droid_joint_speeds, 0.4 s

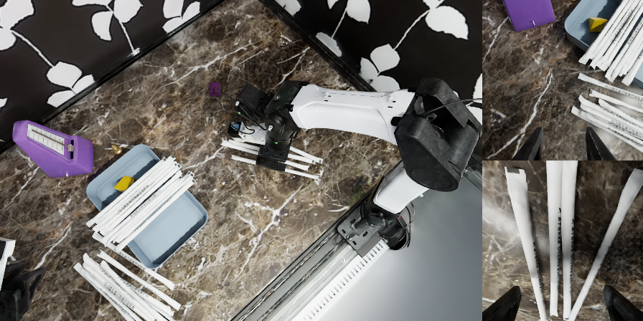R joints 17 98 61 -53 1 -18, 275 -221 37, -3 -1 -100, 56 -83 -1, 90. L joints 20 102 83 -58 32 67, 384 345 141, 34 -45 -82, -78 -62 1, 43. Camera 138 13 781, 22 -20 -96, -65 -76 0

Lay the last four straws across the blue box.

[0.00, 0.05, -0.07, 0.12, 0.00, 0.00, 0.03, 0.00, 0.00, 0.00, 0.00, 0.00, 0.00, 0.53]
